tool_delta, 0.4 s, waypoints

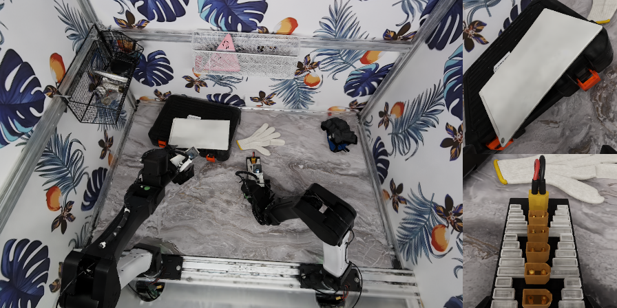R 110 920 441, -1 50 87, 100 -4 3, 61. L -167 761 449, 30 51 81, 61 55 -57, 90. Camera 944, 1 85 52, 100 -1 0

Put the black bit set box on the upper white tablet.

R572487477509504499460 L500500500500500500500
